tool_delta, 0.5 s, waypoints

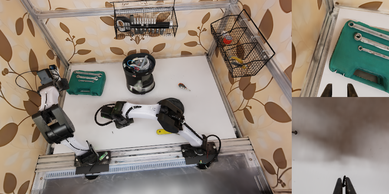R -140 907 363, 1 98 18, 94 -7 33, 4. L -523 782 573, -19 71 67, 97 1 26, 19. Camera 956, -2 86 52, 100 2 0

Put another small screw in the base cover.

R495700495518503455496 L500500500500500500499
